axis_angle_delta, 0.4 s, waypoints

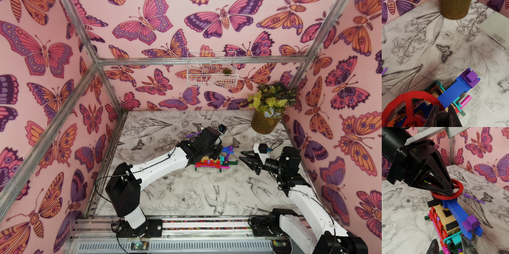R 251 -168 214, 49 86 -16, 87 -49 1, 23. L 311 -62 209, 54 -54 -65, -71 -70 0, 13. Camera -120 61 885, 63 1 -78, -1 -100 -2

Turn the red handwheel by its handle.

right position: 0.0 0.0 0.0; rotation: -0.10 -0.99 -0.09 0.2; gripper: 2.3
left position: -1.8 3.8 -0.5; rotation: -0.77 0.36 0.53 0.9; gripper: 0.7
